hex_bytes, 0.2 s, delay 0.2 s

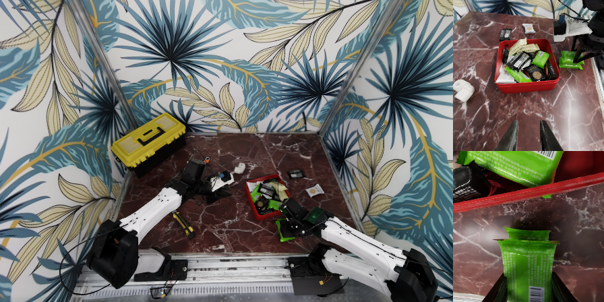R 276 848 248, -6 98 18, 99 4 12, 41. L 19 722 361, 83 55 14, 18 -2 -98, 22. Camera 895, 2 78 62, 100 -2 0

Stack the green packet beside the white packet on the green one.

8087F783C81B8018078C0800800800800800800BD9
